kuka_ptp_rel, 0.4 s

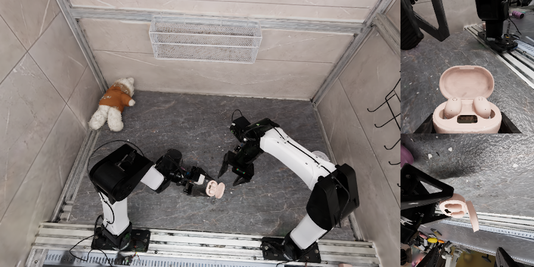R joints 34 100 82 -77 -32 46, 202 -65 152, -36 40 -84, -31 -90 -30, 59. L joints -32 110 30 49 70 39, 191 -1 76, -25 -95 -17, -95 27 -15, 59. Camera -84 40 869, 55 1 -83, 5 -100 3

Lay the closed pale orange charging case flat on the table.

R: PTP_REL {A1 0.22, A2 -3.93, A3 -7.32, A4 13.04, A5 10.44, A6 -3.24}
R: GRIP(59.7)
L: PTP_REL {A1 5.65, A2 0.78, A3 4.42, A4 6.08, A5 0.33, A6 -15.57}
L: GRIP(48.9)
